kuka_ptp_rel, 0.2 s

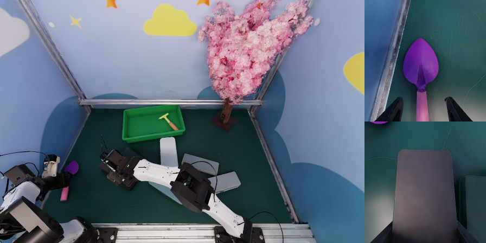R joints 68 137 113 -27 4 3, 265 248 54, 31 54 -78, 87 -50 1, 68. L joints 52 74 38 -25 21 36, 227 491 68, 57 12 -81, 19 -98 -1, 59. Camera -58 -57 808, 65 -2 -76, -1 -100 1

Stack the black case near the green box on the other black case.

R: PTP_REL {A1 -0.12, A2 0.03, A3 -0.49, A4 0.61, A5 -0.08, A6 0.01}
R: GRIP(49.6)
L: GRIP(57.5)
